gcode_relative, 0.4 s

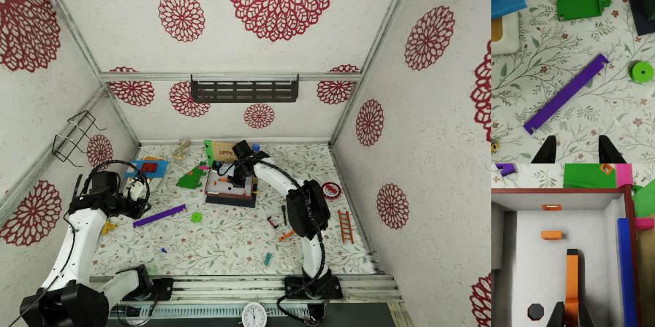R 398 4 138, 25 51 -82, 97 -16 19, 9. L 248 319 181, 46 -17 -87, -35 -94 0, 34. Camera -130 -64 879, 64 0 -77, -1 -100 0

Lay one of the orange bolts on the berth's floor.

T1 G91 G1 X2.4 Y-2.5 Z1.0 A0.1 B0.1 C-0.5 S0.0
T2 G91 G1 X0.0 Y0.0 Z0.0 A0.0 B0.0 C0.0 S34.2
